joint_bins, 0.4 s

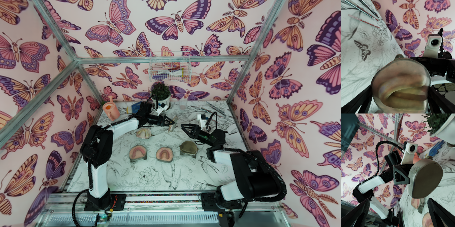R joints 9 89 25 74 -53 73, 325 -119 221, 47 88 10, 41 -11 -90, 95. L joints -26 120 85 -4 64 -25, 390 -50 170, -8 -96 -26, -51 -18 84, 88. Camera -49 -48 798, 64 0 -77, -1 -100 -1

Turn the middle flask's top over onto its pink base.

134 130 128 129 135 122 255 123 129 98 231 124 48 159
